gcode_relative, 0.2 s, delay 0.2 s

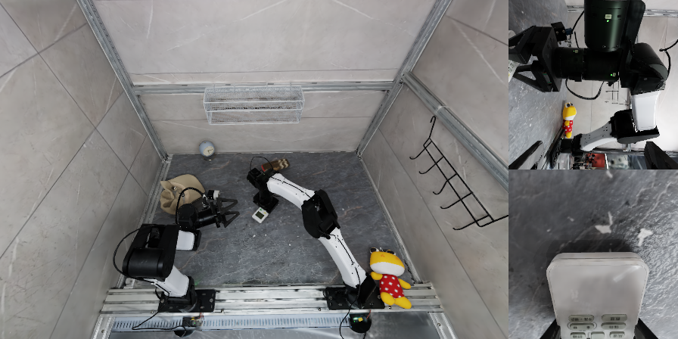R 372 2 19, 0 0 -100, -64 -77 1, 53. L 291 133 175, 34 -94 -1, 3 0 100, 87. Camera -105 55 907, 63 0 -78, -1 -100 -1

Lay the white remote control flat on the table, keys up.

T1 G91 G1 X0.5 Y0.1 Z0.3 A-0.1 B-0.4 C0.2 S76.3
T2 G91 G1 X0.0 Y0.0 Z0.0 A0.0 B0.0 C0.0 S88.3
